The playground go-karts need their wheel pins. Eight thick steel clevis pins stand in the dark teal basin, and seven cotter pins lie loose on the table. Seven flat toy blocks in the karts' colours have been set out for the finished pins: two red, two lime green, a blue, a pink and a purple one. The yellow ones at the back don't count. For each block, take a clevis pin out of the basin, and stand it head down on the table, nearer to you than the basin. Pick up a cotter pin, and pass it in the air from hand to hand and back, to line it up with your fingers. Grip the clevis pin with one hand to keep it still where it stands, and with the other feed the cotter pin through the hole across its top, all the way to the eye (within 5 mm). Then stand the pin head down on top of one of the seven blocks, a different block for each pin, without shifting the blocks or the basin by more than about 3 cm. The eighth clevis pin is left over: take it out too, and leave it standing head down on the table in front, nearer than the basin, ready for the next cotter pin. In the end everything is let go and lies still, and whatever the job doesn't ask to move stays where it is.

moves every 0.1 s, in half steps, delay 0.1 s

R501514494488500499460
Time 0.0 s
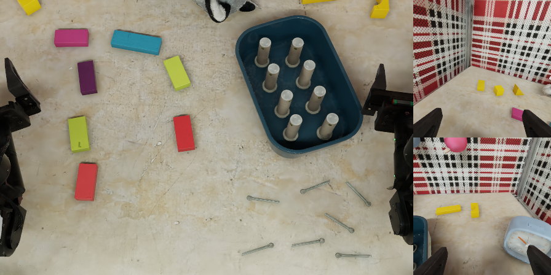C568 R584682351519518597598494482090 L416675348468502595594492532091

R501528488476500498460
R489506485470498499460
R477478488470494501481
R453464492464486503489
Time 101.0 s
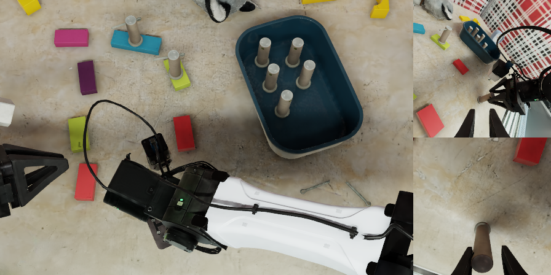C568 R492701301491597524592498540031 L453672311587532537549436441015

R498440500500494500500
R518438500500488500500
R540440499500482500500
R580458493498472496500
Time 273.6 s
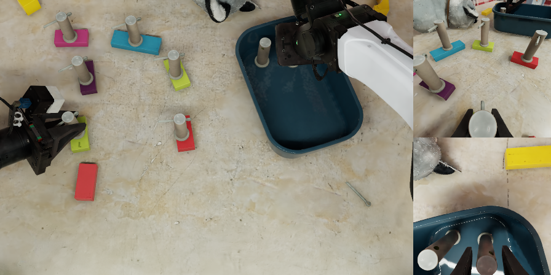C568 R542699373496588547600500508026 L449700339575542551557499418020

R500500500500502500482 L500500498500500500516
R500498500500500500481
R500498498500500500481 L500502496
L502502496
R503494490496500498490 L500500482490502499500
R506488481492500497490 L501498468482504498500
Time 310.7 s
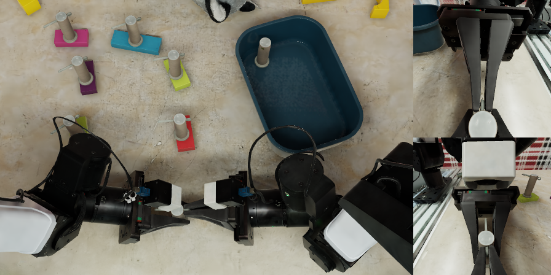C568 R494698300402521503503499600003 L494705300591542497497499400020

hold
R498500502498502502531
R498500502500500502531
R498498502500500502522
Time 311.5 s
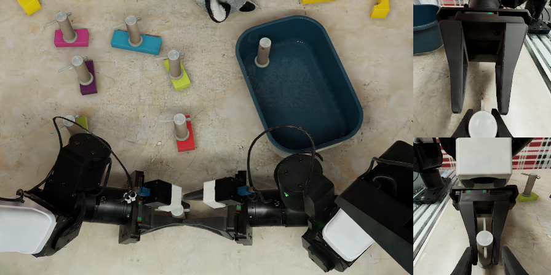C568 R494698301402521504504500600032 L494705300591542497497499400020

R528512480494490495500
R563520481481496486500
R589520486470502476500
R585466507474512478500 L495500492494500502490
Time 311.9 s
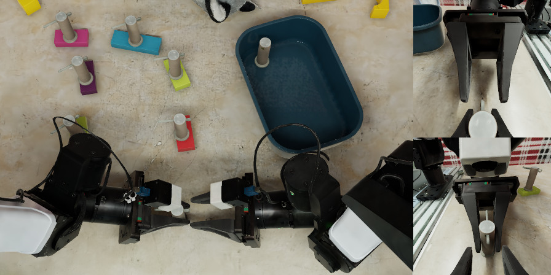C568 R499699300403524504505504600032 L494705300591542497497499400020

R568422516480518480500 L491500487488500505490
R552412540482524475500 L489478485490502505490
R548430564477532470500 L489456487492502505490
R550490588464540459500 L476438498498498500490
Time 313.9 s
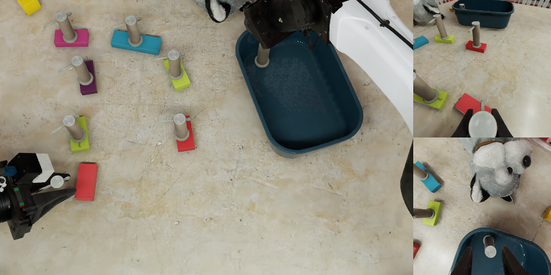C568 R524684376470585544581499558032 L448696311580546539544499410020

R518532480487502493500 L474478506503500492490
R515524485490502495500 L490478501503502492490
R515518487492502495500 L500480498501502492490
R515518487492502497500 L506478498501504492490
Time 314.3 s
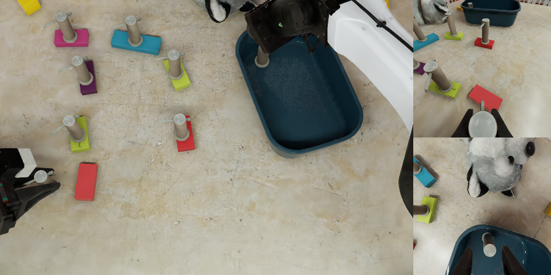C568 R525686375472586542582499557032 L443696312579546541545501411020

R513518487490502497500 L506478499501502492490
R513518487492500497500 L506478499501502492490
R509514489492500497500 L506480499501500490490
R505512494 L504482500501500492490
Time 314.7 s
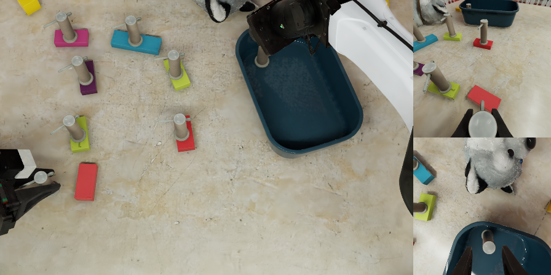C568 R526687374473587540582499557032 L443695312580545540544501410020

R502508496 L504486500
L500492502
R498496502 L500496502
R498492504
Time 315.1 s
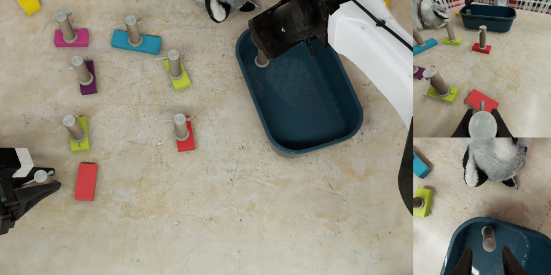C568 R527689373474589537582500557032 L444693312582542540544499410020

R498492504
R498492504
R496492504
R496492504
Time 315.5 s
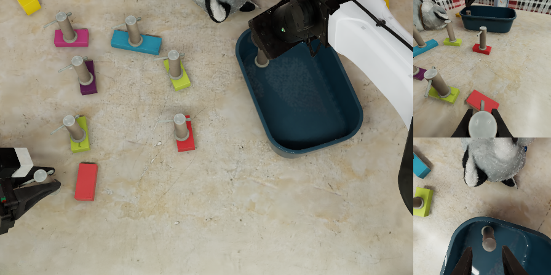C568 R527689373474589537582500557032 L444693312582542540544500410020

R496492504
R498494504
R498496502
hold
hold
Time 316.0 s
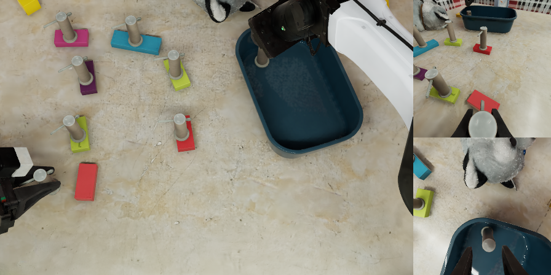C568 R527689373474589538582500557032 L444693312581542540544500410020

hold
R499504508506500503500 L499502508500498500490
R500512518508500503500 L500502520500494502490
R503540512506500503500 L514502525
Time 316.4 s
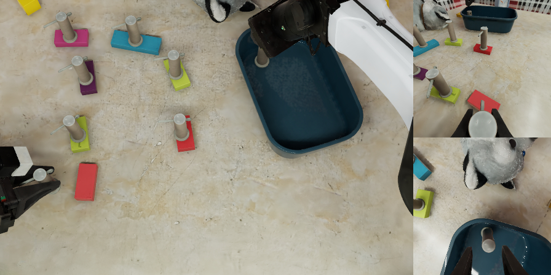C568 R527689374474588539582499557032 L443693313581542541545500411020

R508570499500500500500 L526504526502496502490
R507576491 L540510521
R503562492494500499500 L540514525502496502490
R500536498 L538520523502498504490
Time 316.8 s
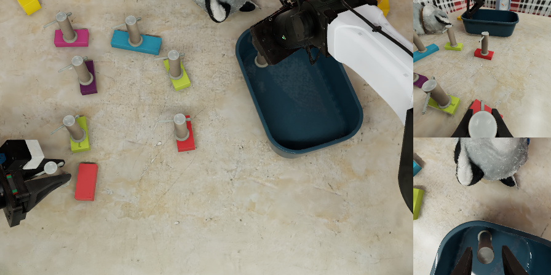C568 R528696374474588539582499557032 L449693315582540541545500411020

R500522498 L534524521502498504490
R502518496 L518528519502496506490
R501518494 L507534515501496506490
R501520492 L497534512501494506490
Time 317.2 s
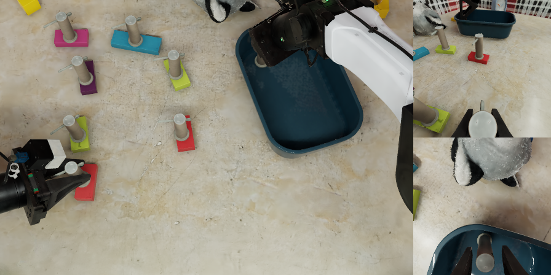C568 R528697375474588540582499557032 L455695316583540539543499410020

R503520492 L497530510502496506490
R503518492 L497528506502496506490
R502512496 L496526504501498506490
R500506498 L498522504501498506490
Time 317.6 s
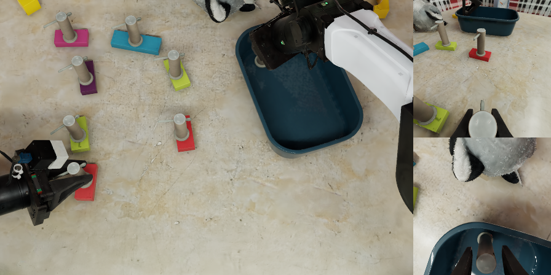C568 R528699374474588539582499557032 L455698316583540540544498410020

L498518504501498508490
L496514504503498508490
L498514502501498508490
L498514502501498506490
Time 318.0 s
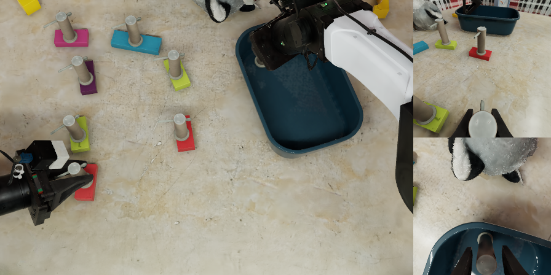C568 R528699374474588539582500557032 L455699317583540540544498410020

L498514502501498506490
L498512502
L498510502
L498506500
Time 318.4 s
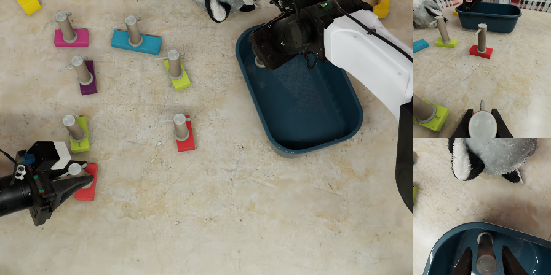C568 R528699374474588539582500557032 L455700317582541540545499411020

hold
hold
hold
hold
R500500500500500500468 L500500500500500500519
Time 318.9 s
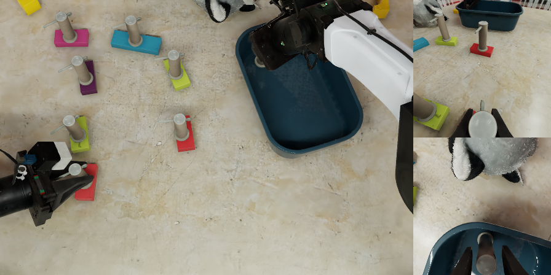C568 R528699374474588539582500557032 L454700317581542541545499411020

R500500500500500500468 L500500500500500500519
R500502500500500500482 L500500500500500500516
R500500500500500500481
R500500500500500500481
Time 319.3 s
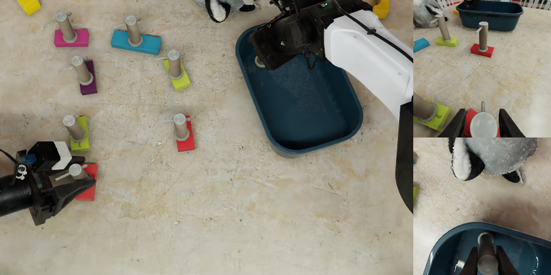C568 R528699374474588539582500557020 L454700317581542541545500411037

hold
R503496492496500498490 L502496476488504497500
R507490483492500497490 L502490452478508496500
R508464477490498495490 L490448453484508495500
R510436471488498495490 L477404468494506497500
R505392484494496497490 L467376485504502498500
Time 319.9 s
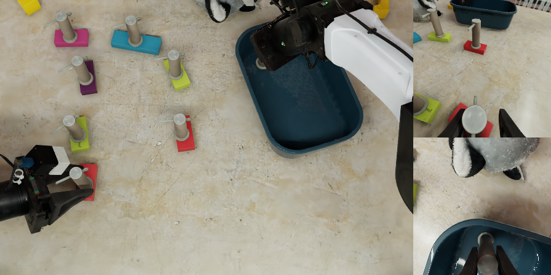C568 R529699372475590536582501557020 L453697313582544537544495410037

R498350500504494502490 L463370489504500498500
R487334507512490505490 L473404484500500496500
R482344498517488507490 L484432481496502494500
R472388454510484505490 L500466476493504493500
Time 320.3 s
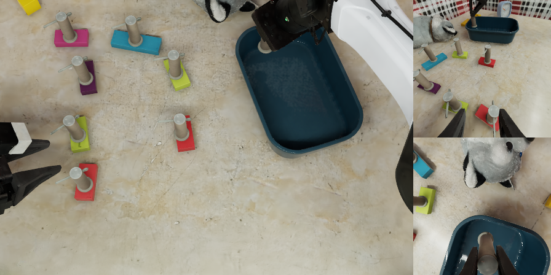C568 R528683374474590535581500558020 L446679316580543542546503411037

R461416419508478503490 L504480480496504494500
R442432386506472503490 L505486488498502494500
R427440372508466505490 L501486494
R423446372511462507490 L500484496
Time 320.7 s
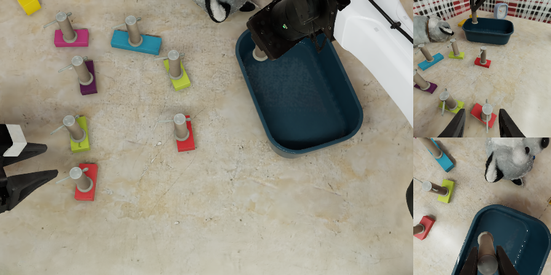C568 R523677362472590532576500566020 L446677314581544540544500410037

R426446382513462509490 L500484498
R427454396517462511490 L500486498
R425460400517462513490 L502490500
R425478398517464513490 L500494500
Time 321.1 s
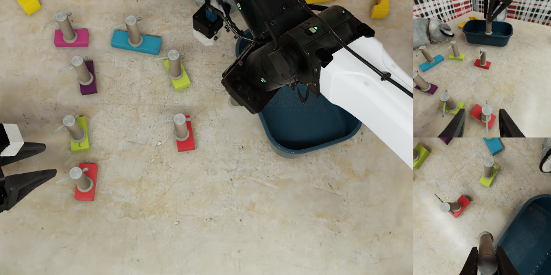C568 R512677341466591524561501579020 L446676314581542540544500410037

R425490400515464513490
R427498400513468513490
R426500404513470515490
R422498404515472517490
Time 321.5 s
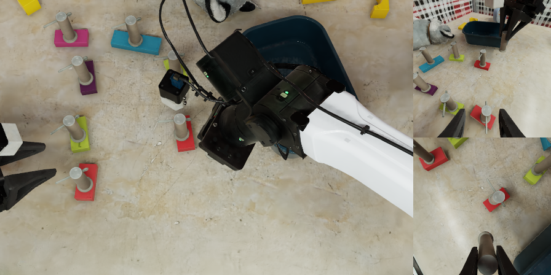C568 R503684322463591517545502589020 L446675314582542540544500410037

R418496405516474519490
R429506422514480519490
R443518441513488517490
R464520473511496513490
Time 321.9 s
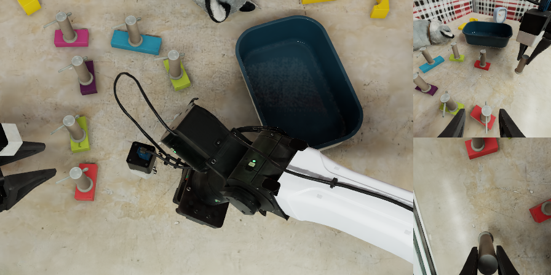C568 R493692303459591510529502596020 L446675314582542540544500410037

R476518496511502511490
R477506514511504513490
R479508514509504511490
R485506511509502507490
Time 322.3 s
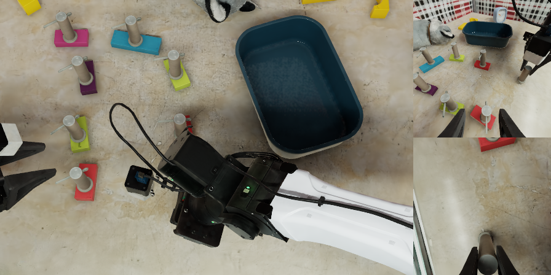C568 R492699300458590510527502596020 L446675314582542540544500410037

R487502509506502505490
R489498509506502503490
R493498507
R496498504
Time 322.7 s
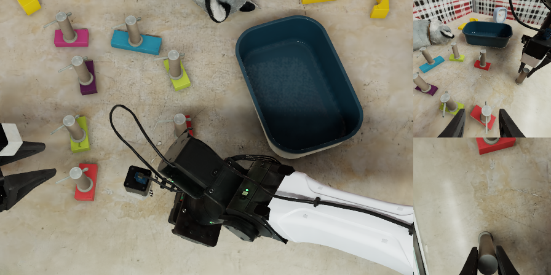C568 R491700301455589512528501596020 L446675314582542540544500410037

hold
hold
R498498502504502500519
R498498502502502500519
R498498500502502502517
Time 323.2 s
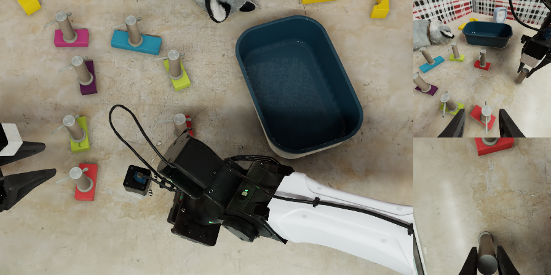C568 R490700301455589513528500596029 L446675314582542540544500410037

hold
hold
R498494500
R504486496498498498500
